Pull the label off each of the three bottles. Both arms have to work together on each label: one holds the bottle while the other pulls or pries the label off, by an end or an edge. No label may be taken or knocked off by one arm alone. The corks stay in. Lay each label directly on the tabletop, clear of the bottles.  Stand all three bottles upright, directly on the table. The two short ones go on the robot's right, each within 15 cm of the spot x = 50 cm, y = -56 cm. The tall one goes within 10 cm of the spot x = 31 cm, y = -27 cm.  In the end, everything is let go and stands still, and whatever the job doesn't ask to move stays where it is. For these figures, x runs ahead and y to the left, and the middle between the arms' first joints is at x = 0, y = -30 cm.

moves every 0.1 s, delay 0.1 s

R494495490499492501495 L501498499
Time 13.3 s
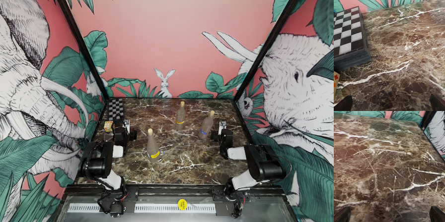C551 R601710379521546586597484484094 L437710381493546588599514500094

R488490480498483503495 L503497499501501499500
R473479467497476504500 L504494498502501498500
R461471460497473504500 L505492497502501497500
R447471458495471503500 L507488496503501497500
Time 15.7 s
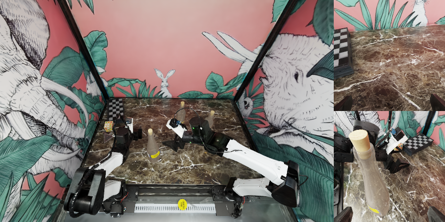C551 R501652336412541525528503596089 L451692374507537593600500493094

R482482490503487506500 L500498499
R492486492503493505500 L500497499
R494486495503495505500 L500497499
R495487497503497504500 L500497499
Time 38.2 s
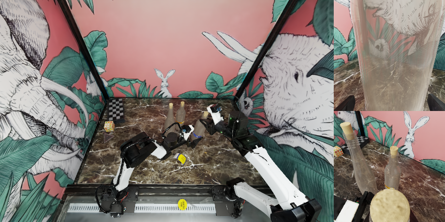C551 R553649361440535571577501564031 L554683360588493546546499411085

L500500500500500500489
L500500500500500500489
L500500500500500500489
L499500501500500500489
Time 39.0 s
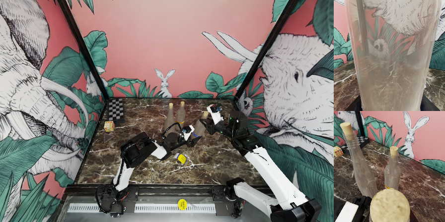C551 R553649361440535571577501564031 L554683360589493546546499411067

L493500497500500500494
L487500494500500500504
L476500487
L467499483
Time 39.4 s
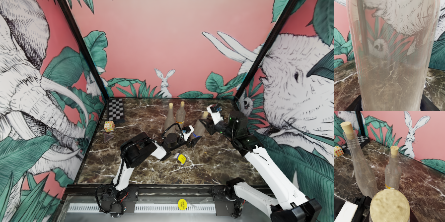C551 R553650360439536571576502565031 L552684358589494546546498411067

R505498509 L468499481497500508500
R508499518 L474489481496501512500
R510503535 L483489479494501518500
R510504548 L488503476491501524500
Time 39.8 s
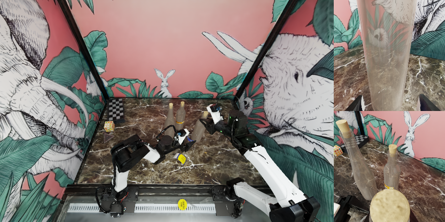C551 R554651363440537571577503564031 L544684353589504546546497411067

R508505558503497501490 L493526473486501531500
R506504562504496501490 L496541472484501535500
R505505564505496501490 L498540475484500536500
R504506564506496501490 L496536477485499535500
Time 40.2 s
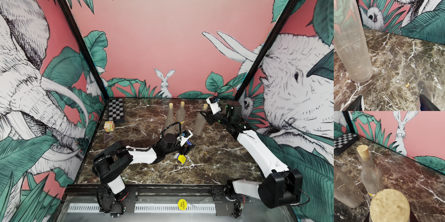C551 R559658386442540571579504562031 L545689345584535541545497411067

R503508559506495501490 L496533478486499534500
R503511554505496501490 L495533478486499534500
R501513540504496501490 L496536479486499534500
R500514529504496502490 L496544480484498536500
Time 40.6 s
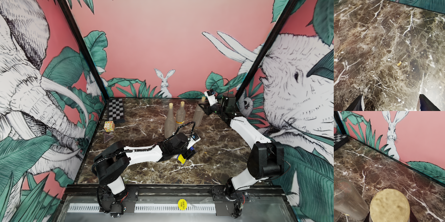C551 R561664405442538572578503562031 L548694339571562534544498410067

R499512514503496502490 L495548480484498536500
R498509507503496502490 L494546481484498536500
R499506502503497501490 L493545483484498535500
R499509499502497501490 L493543484484498535500
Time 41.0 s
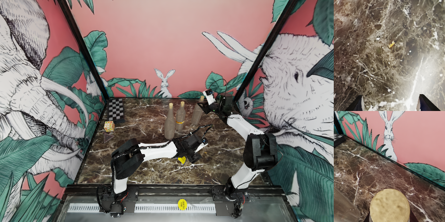C551 R560668409441536572578502563031 L552705335551583524544498410067

R499516497 L489542486486498531500
R500522496497498500490 L484540487488498528500
R500522496496498500490 L480532489492499520500
R500518496497498500490 L482522492495499513500
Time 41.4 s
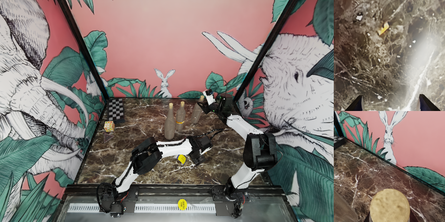C551 R560668409440534573577500564031 L554718333527595512546498411067

R500516496497498500490 L486514495498499507500
R500516496497498500490 L491511497499500504500
R500516496496498500524 L492511497500500504516
R500516495496498500524 L492510497500500504516
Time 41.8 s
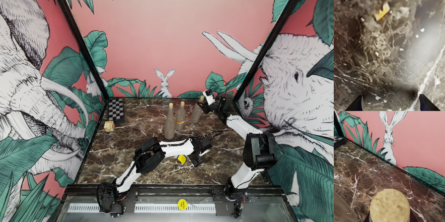C551 R560668409440533573577500564032 L552721332522597510546498411069

R500516496496499500521 L492510497500500504511
R502522494492500500500 L492509497500500504500
R502523494491500500500 L492509497500500504500
R502519496492501500500 L492509497499500504500
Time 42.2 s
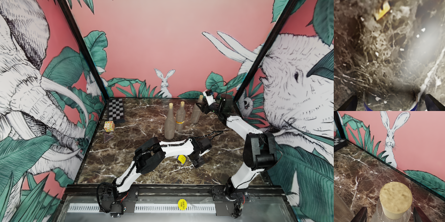C551 R560668409438531572576498565053 L552722332521597510546499411082

R509508488493501499535 L493497497499500503500
R515497480494501499535 L495483498
R514484467498499501519 L495470498500500501500
R509467456503496502500 L496457498501500499500
